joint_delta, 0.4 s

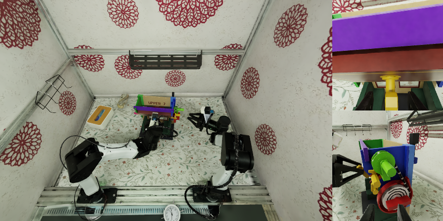R joints -11 99 37 71 -74 14, 366 -210 224, 44 90 5, 90 -44 -6, 25. L joints -56 101 55 26 -54 -8, 360 4 197, 98 -2 -18, -5 -99 -13, 40. Camera -130 -64 879, 64 0 -77, -1 -100 0

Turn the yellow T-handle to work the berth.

R500500500500500500501 L500500500500500499491
